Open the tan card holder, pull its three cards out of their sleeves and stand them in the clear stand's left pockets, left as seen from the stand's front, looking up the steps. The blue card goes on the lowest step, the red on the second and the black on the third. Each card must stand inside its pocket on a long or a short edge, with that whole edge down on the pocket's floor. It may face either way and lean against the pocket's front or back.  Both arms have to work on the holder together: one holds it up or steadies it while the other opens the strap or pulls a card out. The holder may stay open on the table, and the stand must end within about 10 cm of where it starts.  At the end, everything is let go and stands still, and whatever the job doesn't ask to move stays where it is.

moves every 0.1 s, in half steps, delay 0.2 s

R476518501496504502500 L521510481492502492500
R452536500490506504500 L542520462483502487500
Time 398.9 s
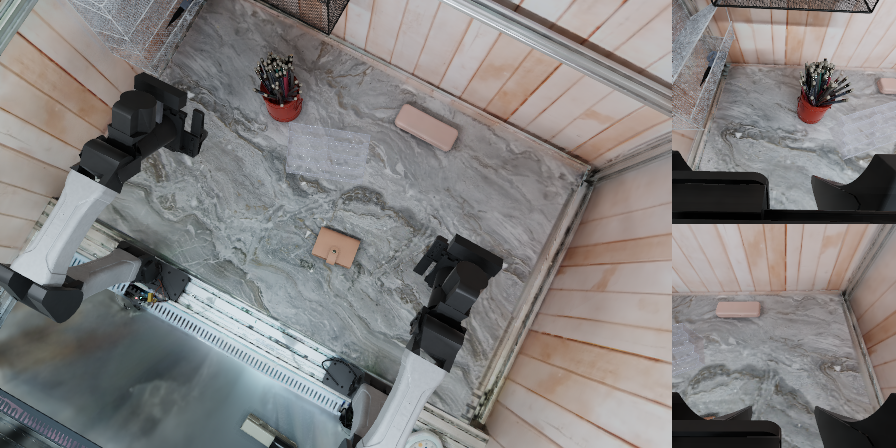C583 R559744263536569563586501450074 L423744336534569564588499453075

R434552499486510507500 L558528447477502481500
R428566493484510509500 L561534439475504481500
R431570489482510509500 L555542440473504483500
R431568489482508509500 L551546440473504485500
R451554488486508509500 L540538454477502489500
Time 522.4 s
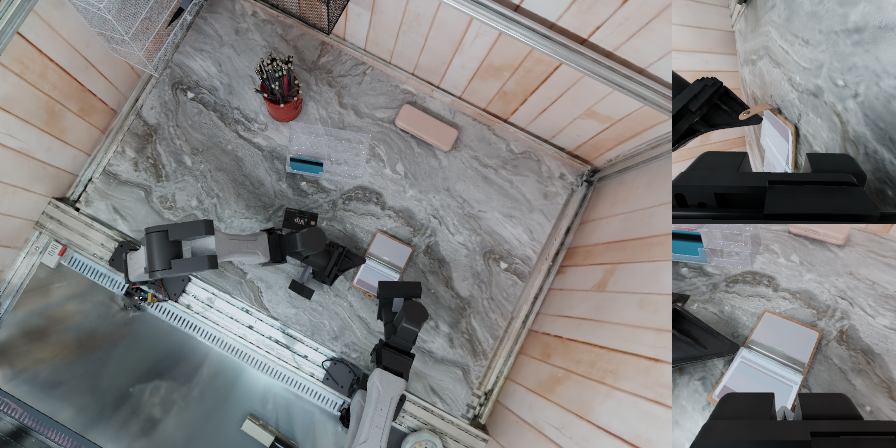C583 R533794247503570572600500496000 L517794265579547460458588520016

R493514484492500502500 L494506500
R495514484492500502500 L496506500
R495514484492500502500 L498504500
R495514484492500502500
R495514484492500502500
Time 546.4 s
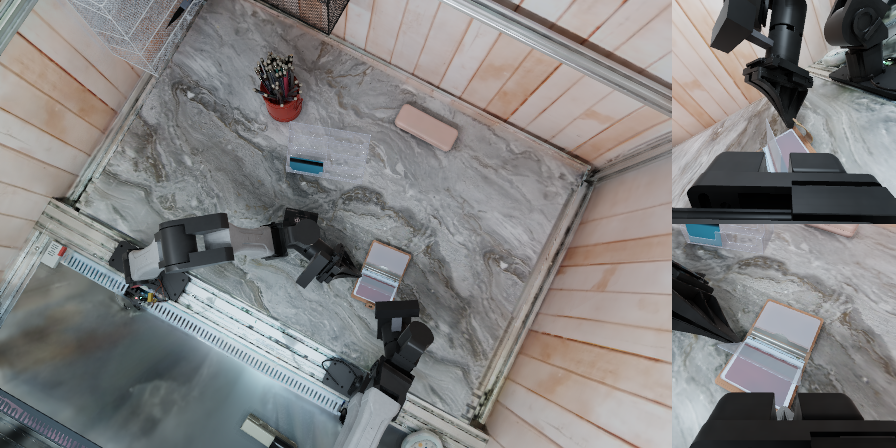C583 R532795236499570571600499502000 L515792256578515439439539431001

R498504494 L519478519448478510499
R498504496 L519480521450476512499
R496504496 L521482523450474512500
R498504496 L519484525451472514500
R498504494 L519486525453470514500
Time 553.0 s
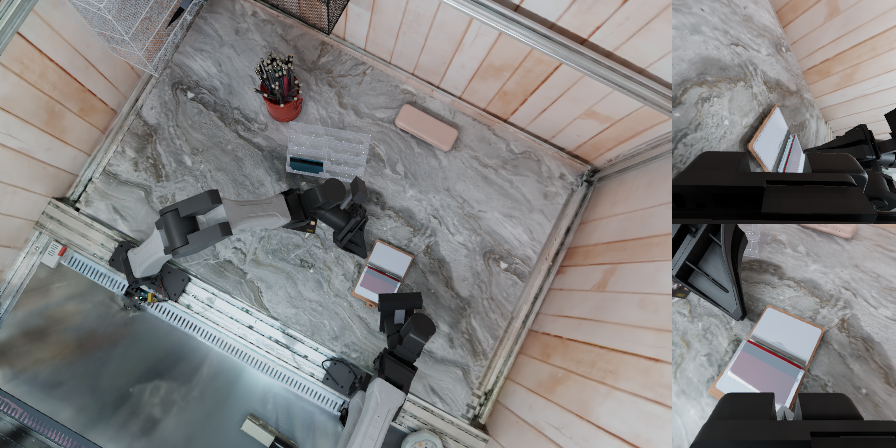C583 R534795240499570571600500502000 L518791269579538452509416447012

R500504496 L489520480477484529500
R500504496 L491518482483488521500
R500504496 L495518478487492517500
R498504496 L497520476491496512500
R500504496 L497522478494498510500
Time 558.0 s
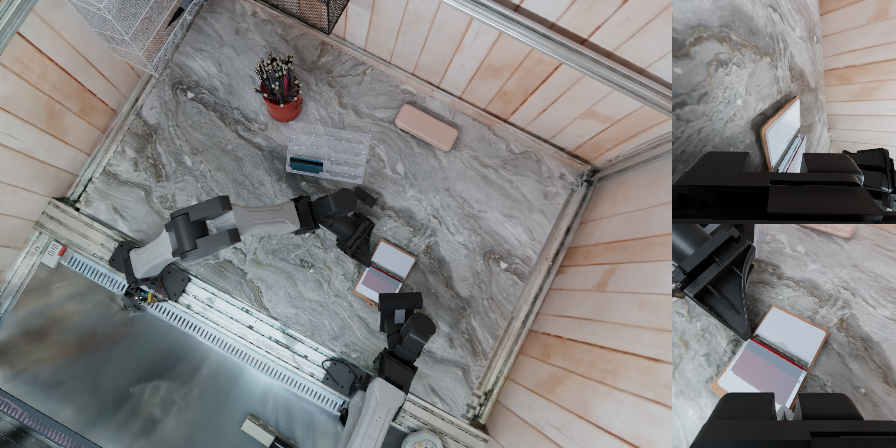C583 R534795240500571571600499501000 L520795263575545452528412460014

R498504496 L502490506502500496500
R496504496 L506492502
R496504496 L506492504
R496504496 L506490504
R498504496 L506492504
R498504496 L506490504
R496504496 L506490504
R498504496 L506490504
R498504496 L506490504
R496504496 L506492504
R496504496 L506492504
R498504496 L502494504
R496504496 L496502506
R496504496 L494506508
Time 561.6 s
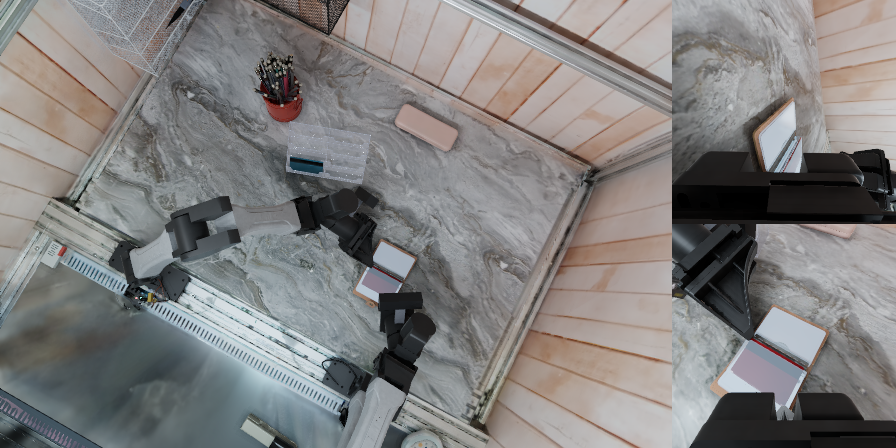C583 R534795240500571571600499501000 L522794263576544453526412459014

R498504496 L514498495
R496504496 L512498495
R496504496 L508498494
R496504496 L502500496
R498504496
R498504496
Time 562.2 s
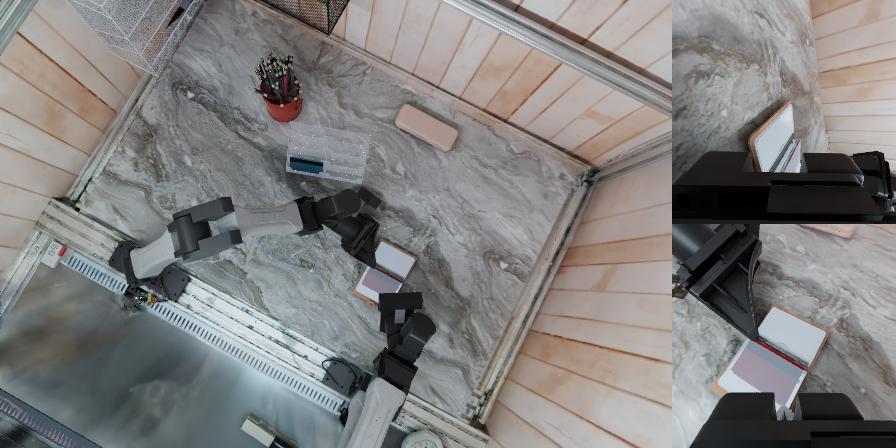C583 R534795240500571571600499501000 L523794262577543452524412459014

R498504496
R496504496
R498504496
R496504496
R496504496 L496508498496502510495
R498504496 L492516496495502520495
R496504496 L496512496495502516495
R496504496 L496504498496502508495
R498504496 L494504496
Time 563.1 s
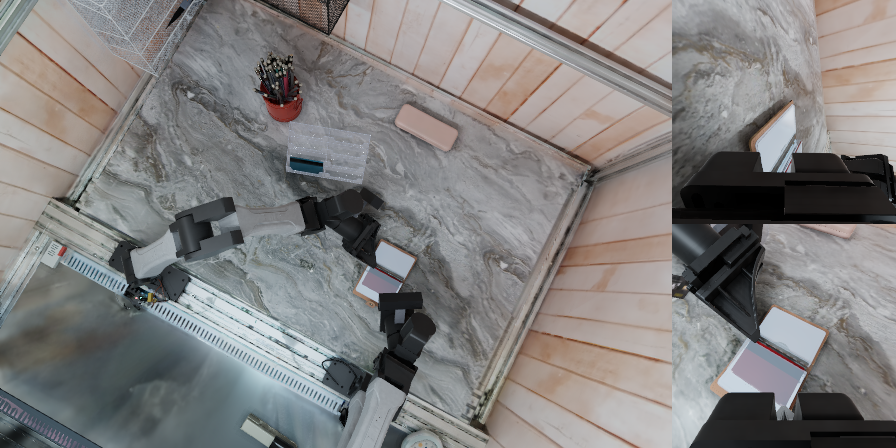C583 R534795241500571571600499501000 L524795262575546452528413460004

R496504496 L494504496
R496504496 L496504500
R496504496 L498504506498500506500
R496504496 L500502510496498506509
R496504496 L503500512496498506500
R496504496 L502500510
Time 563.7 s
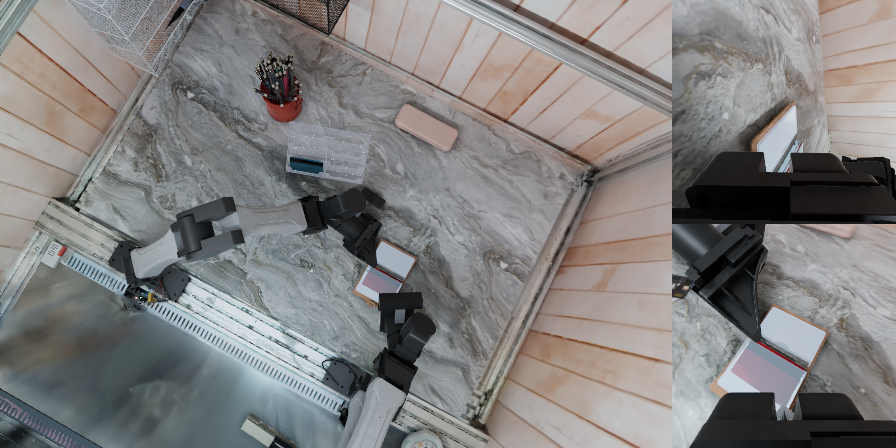C583 R534795241500571571600499501000 L524795262574547452528413460002

R496504496 L505500516
R496504496 L507498520
R496504496 L507498520
R498504496 L505498516
R496504496 L503498512
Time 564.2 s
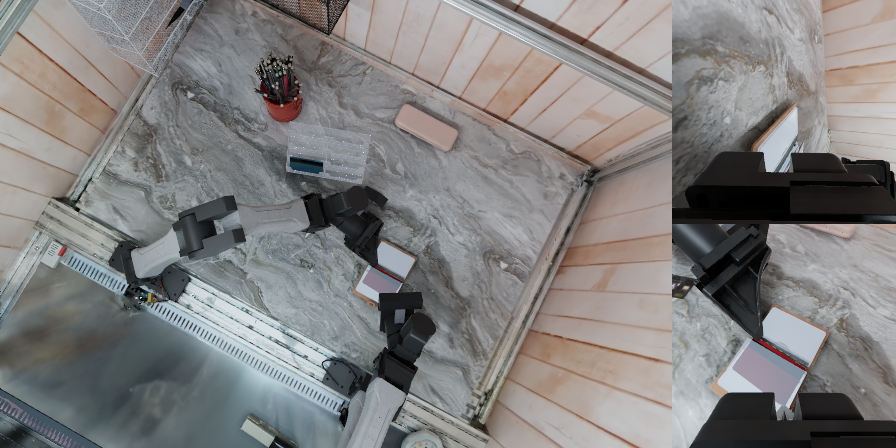C583 R534795241500571571600499501000 L525795263573547450530413461002

R496504496 L501500512
R496504496 L500500510
R496504496 L500500510
R496504496 L500500510
R496504496 L500502508
R496504496 L500502506
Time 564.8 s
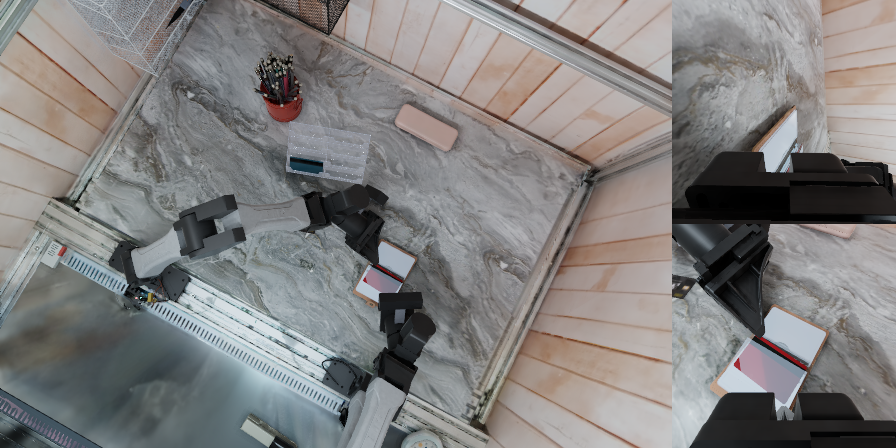C583 R534795241500571571600499501000 L525794264573547451530413461002

R496504496
R496504496
R496504496
R496504496
R496504496 L498500500500498502514
R496504496 L498498500500498500509
R498504496
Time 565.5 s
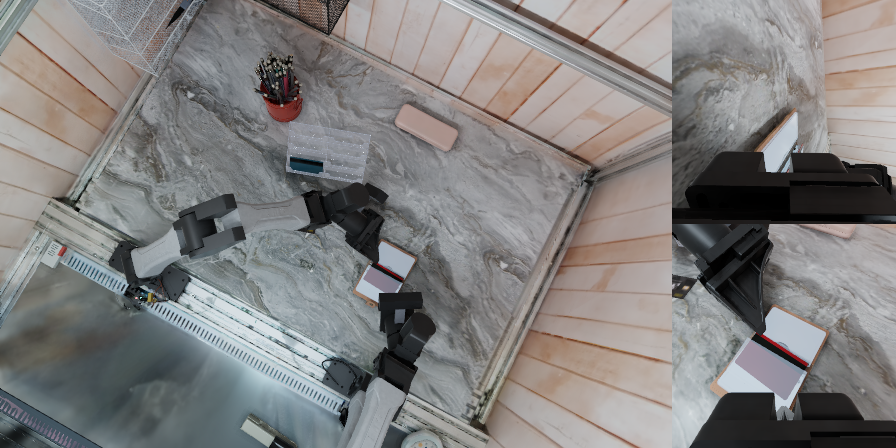C583 R534795241500571571600499501000 L526794265574547452530413461005

R498504496 L496502496
R498504496 L492500490
R496504496 L489500484
R496504496 L485500483498504502500
R498504496 L483502479
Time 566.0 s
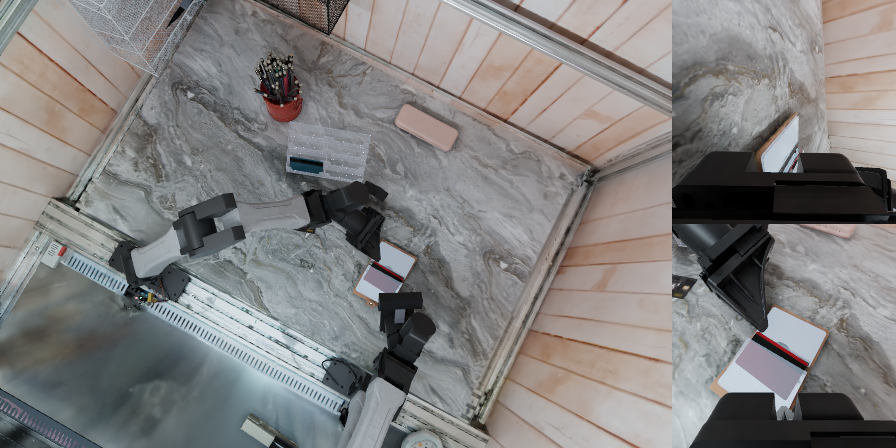C583 R534795241500571571600499501000 L526794266574547453531413461011

R498504496 L483500479
R498504496 L483502479
R496504496 L483502481
R496504496 L483502483498504506500
R498504496 L483502483498504506495
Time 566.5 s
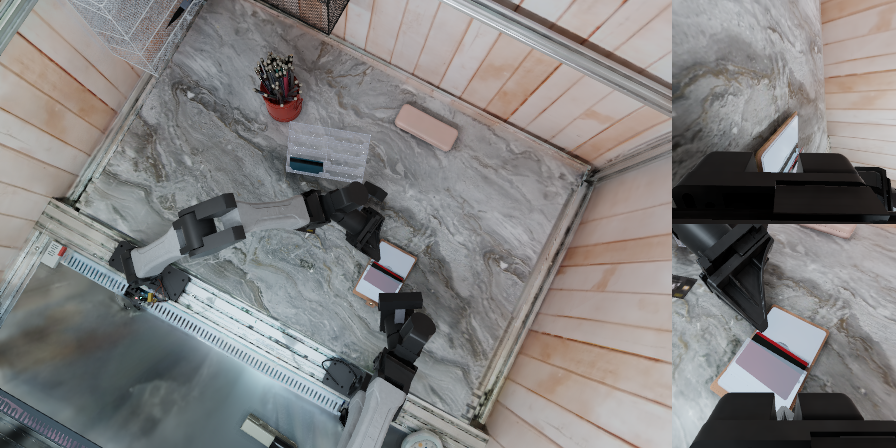C583 R534795241500571571600499501000 L526794266575547453530413461011

R498504496 L483504483498504506495
R498504496 L485502485498502504496
R496504496 L491494488
R496504496 L496494490
R498504496 L502486492
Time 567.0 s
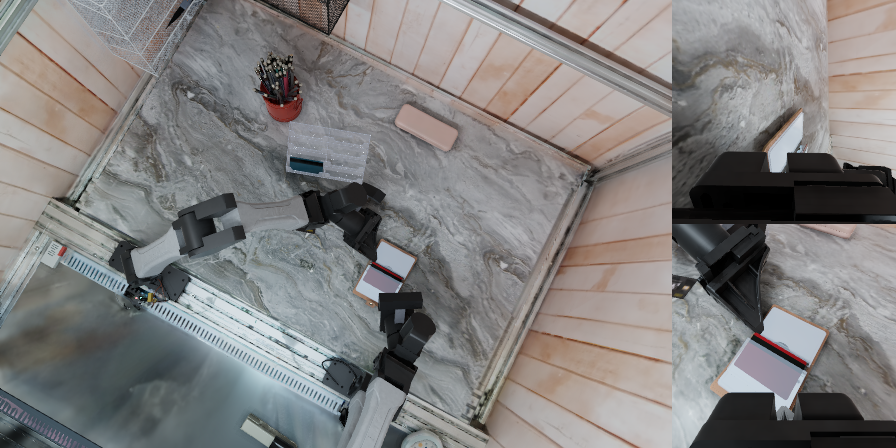C583 R534795241500571571600499501000 L524796266573549453533413462000

R498504496 L502486492502502498509
R496504496 L502486494
R498504496 L504486496
R496504496 L506486500
R498504496 L506486504502500494500
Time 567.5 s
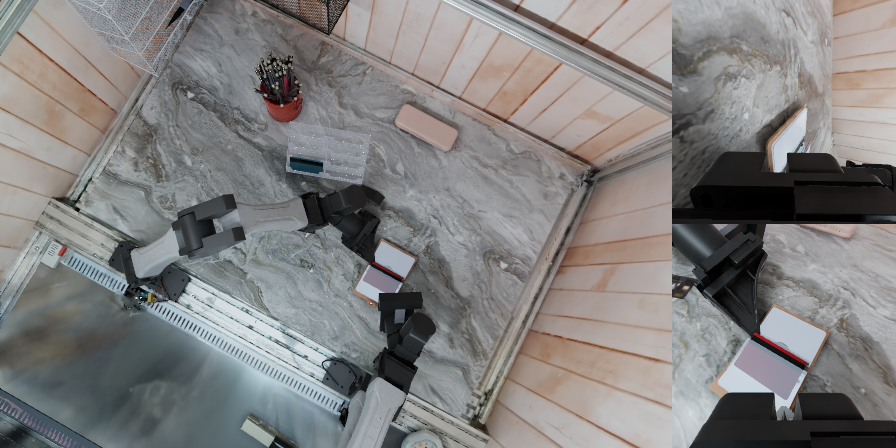C583 R534795241500571571600499501000 L523797264572550452534414462000

R498504496 L506486506502500494500
R498504496 L506488506
R496504496 L506492506
R496504496 L506492504
R496504496 L506492502
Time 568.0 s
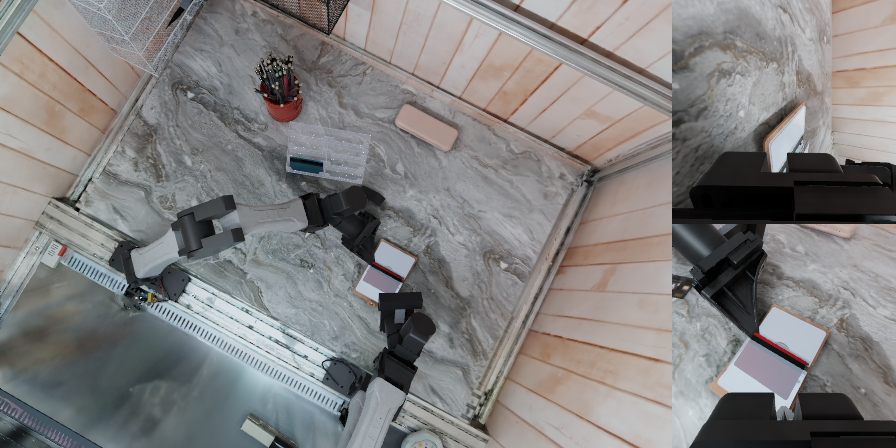C583 R534795241500571571600499501000 L523796264572550452534414462000

R498504496 L506492502
R498504496 L506492502
R496504496 L506492502
R498504496 L504492500
R496504496 L504494500
R496504496 L504494500
R496504496 L502496500
R496504496 L502496500
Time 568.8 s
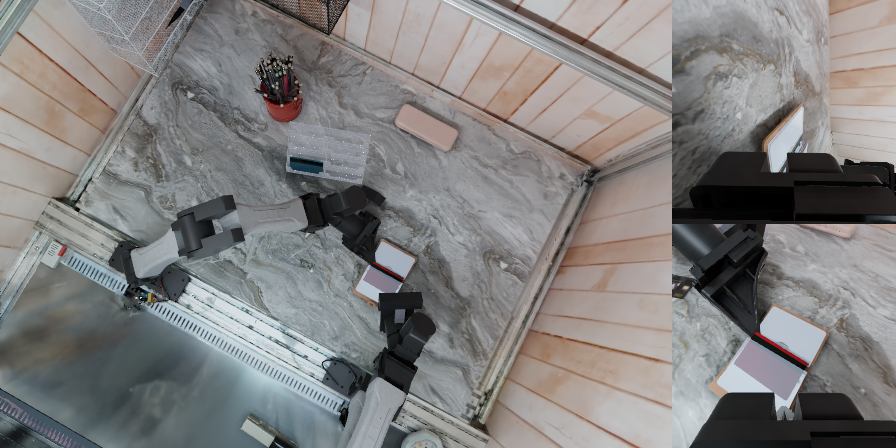C583 R534795241500571571600499501000 L524796264573549452533414461000

R496504496
R496504496
R496504496
R496504496
R496504496
R496504496 L492496504
R496504496 L486496509500498502500
R496504496 L484496507
R496504496 L478504509498498504500
R496504494 L472516511496496508500
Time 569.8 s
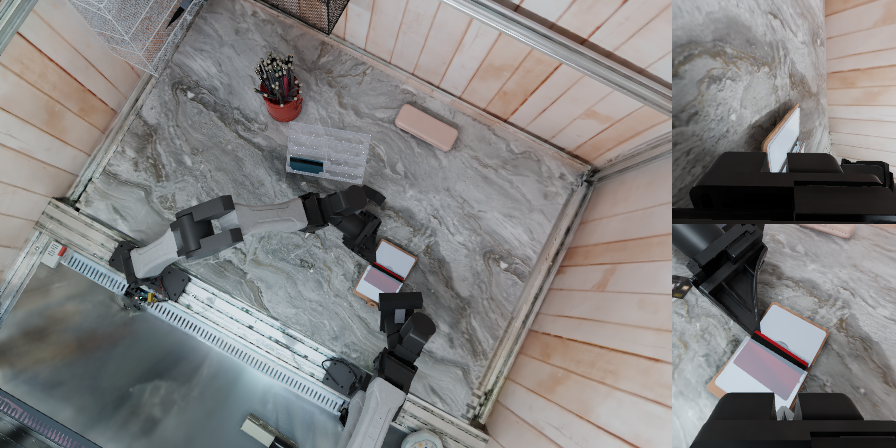C583 R534795241500571571600499501000 L524793264573548452531413461000

R496504494 L467524513496496510500
R496504494 L470528511496496510500
R496504494 L476526505496498510500
L484520499496500508514
L486516493496502508514
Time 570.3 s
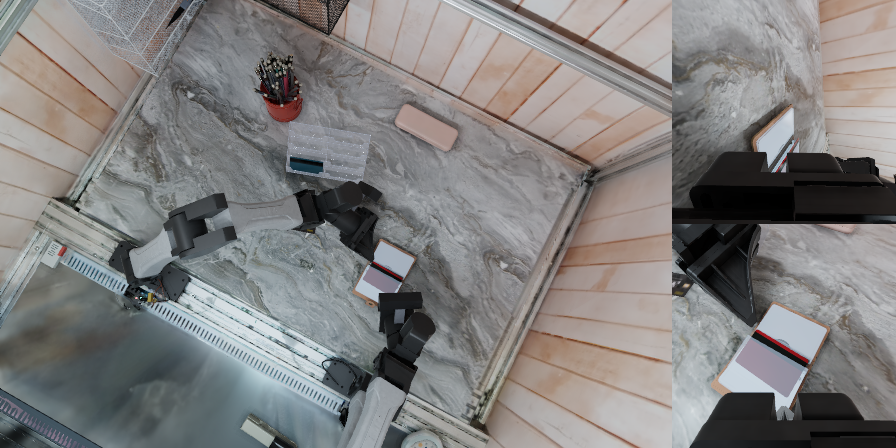C583 R533796240499572570600500501000 L523791266575547454531413461000

L486518495498500508508
L486518495496500508500
L486520495496500508500
L484522495496500508500
L484524495496500508500
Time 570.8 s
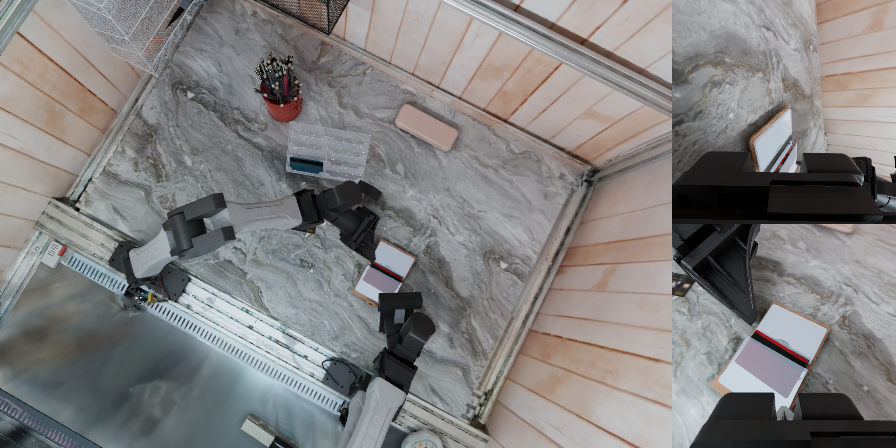C583 R533796240499572570600500501000 L523790266575547454530413461014

L484524495496500508500
L484524495496500508500
L488520495498500508500
L492514496
L496510498
L496510500
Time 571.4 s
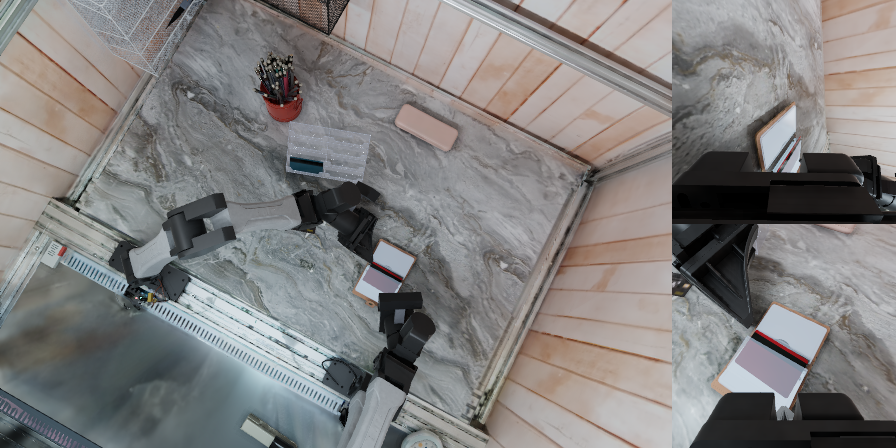C583 R533796240499572570600500501000 L521792266574548453532413461014

L496510498
L496508500
L498508500
L498506500
L500504500
L500504500
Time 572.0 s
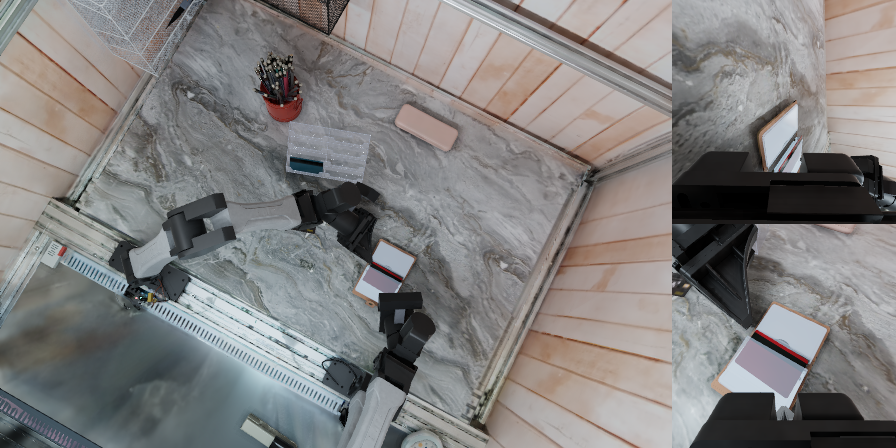C583 R533796240499572570600500501000 L521792265573549453533414462014

hold
hold
L500504502
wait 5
L502506498
L502510498
L502512496500502500500
L504512498
L504512498
L504512498
L504512498
L504512498
L504510498
L504504500
L506496500
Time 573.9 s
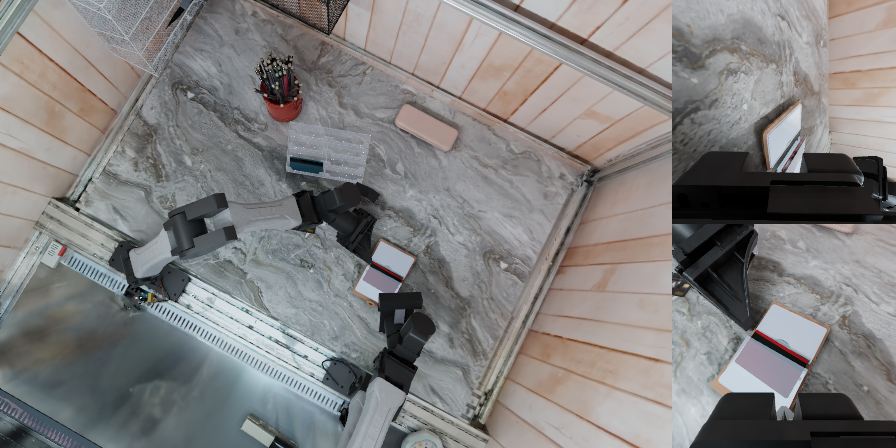C583 R533796240499572570600500501000 L520794265573550453534414462014

L508492500
L506490500
L506492500
L502496500
hold
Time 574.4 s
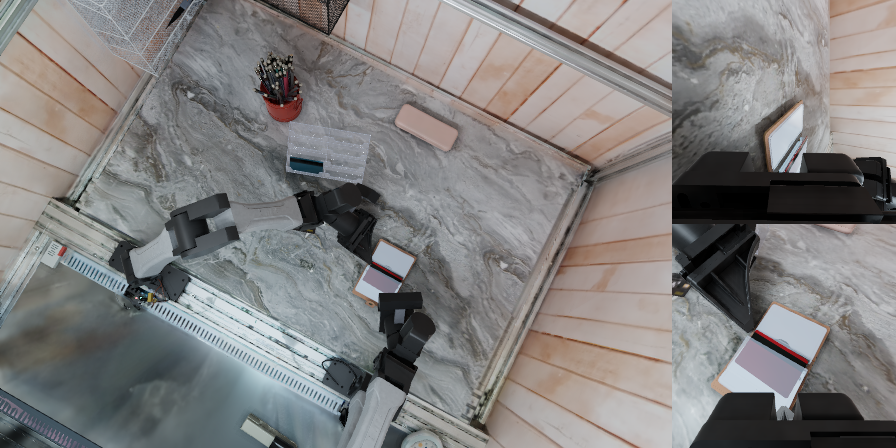C583 R533796240499572570600500501000 L521794265573549453534414462014

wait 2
L502498498
L504496496
L508496494
L508498492500502500500
L508502492
L506508492498502502500
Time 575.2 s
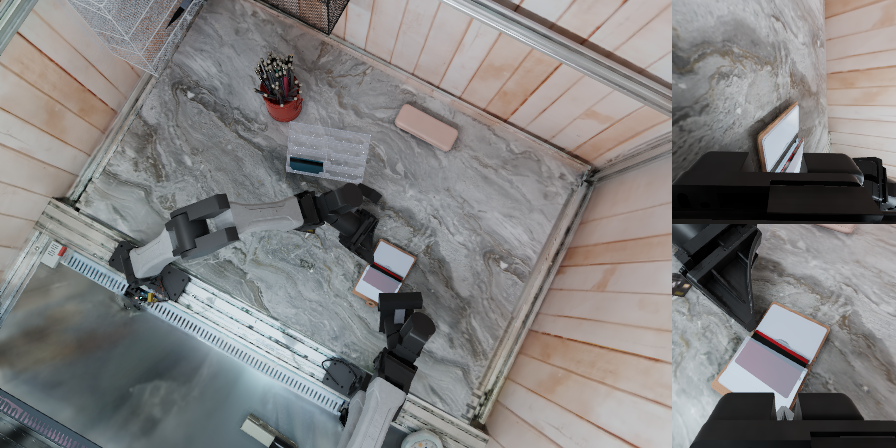C583 R533796240499572570600500501000 L522793265574548453532414461014

L506510492
L506512492498502502500
L502510492
L500510492
L498510492
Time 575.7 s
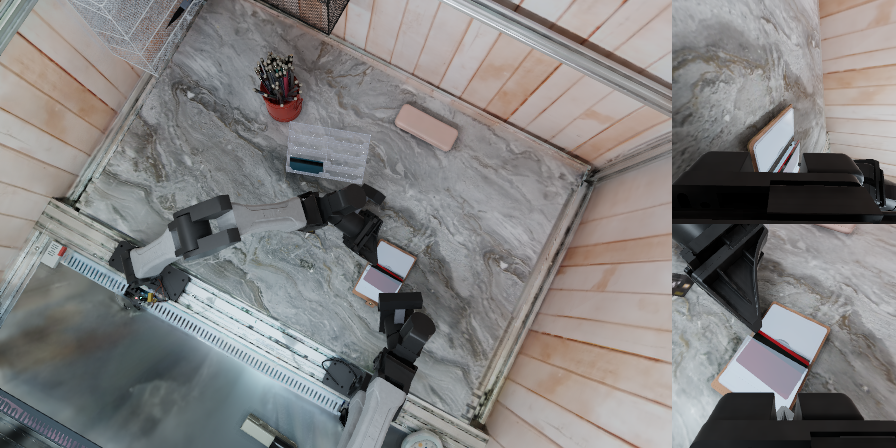C583 R533796240499572570600500501000 L524792264574547452530413461014

L498510492
L498510490
L498510492
L498510492
L498508492
L498508492
L498506492
L494510494
L490512496498500504500
L490512494
L490514494
L490514494
L490514494
L490514494
L490514494
L490514494
L490512494498500506500
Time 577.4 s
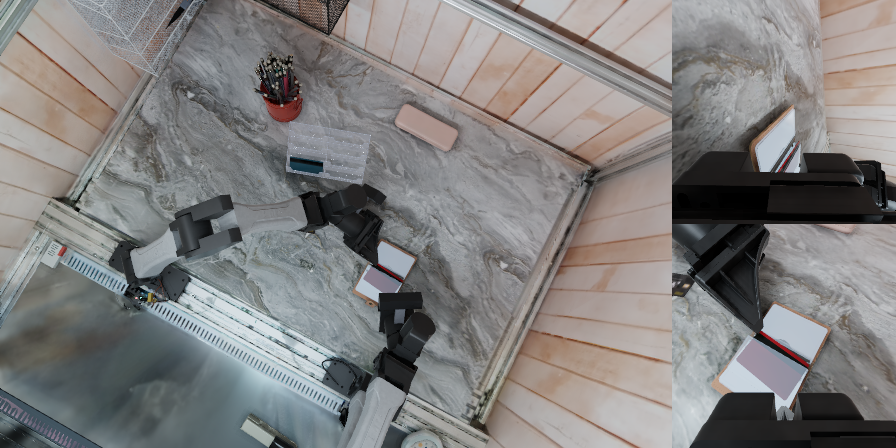C583 R533796240499572570600500501000 L524793264574547452530413461014

L492510496498500506500
L496504502
L498496510
L499496512
L498496510
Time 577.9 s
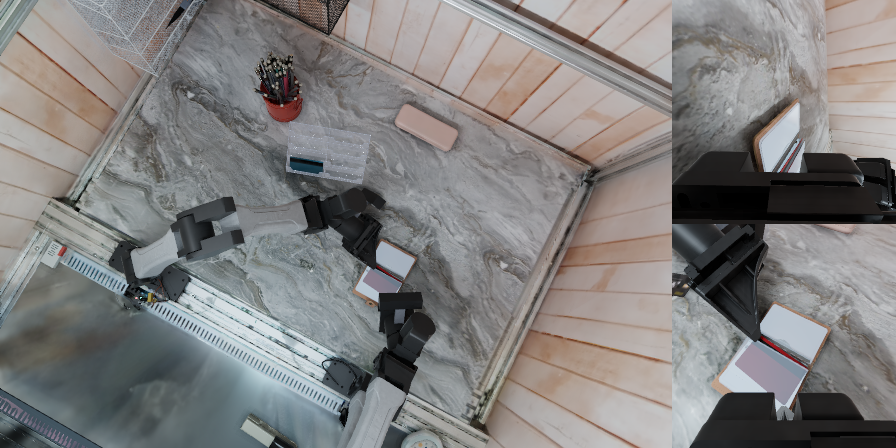C583 R533796240499572570600500501000 L523795262572548451531413461014

L498496508
L498496506
L498496506
L498496506
L498496504
L500496504
L500496504
L500496504
L500496504
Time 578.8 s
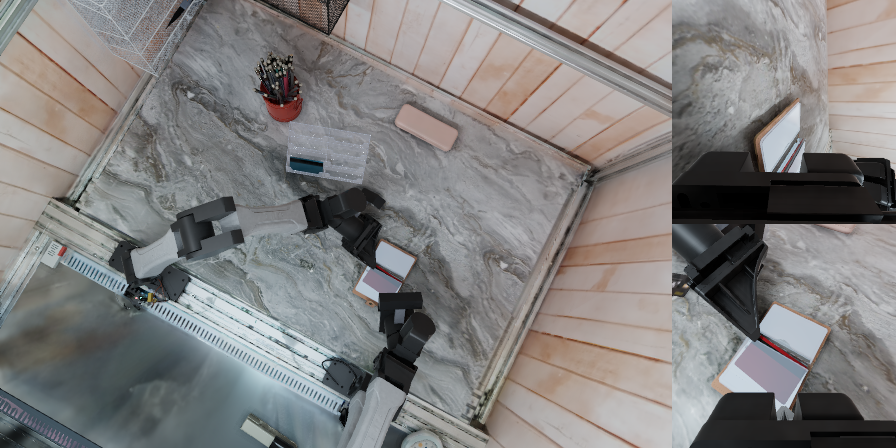C583 R533796240499572570600500501000 L523795262572548450532413461014

L500496504
L502496504
L502496504
L502496504
L502496504
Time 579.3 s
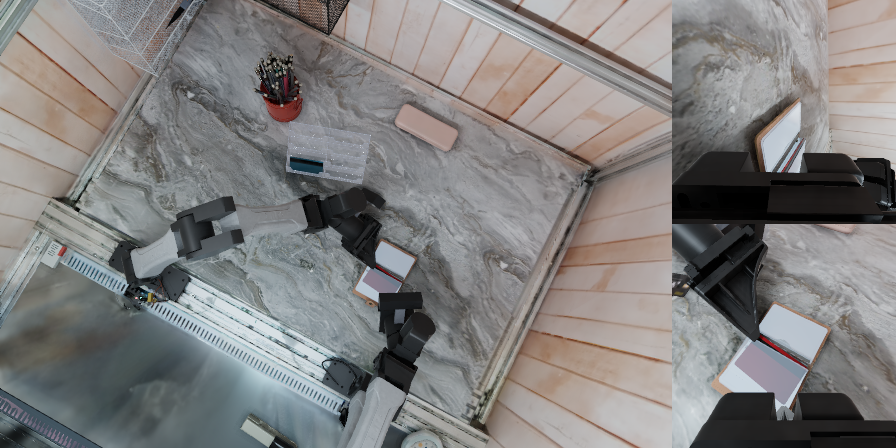C583 R533796240499572570600500501000 L523795262572549450532413462014

L502496502
L502496502
L504494504
L508492504
L510492504
L512494503504500494500
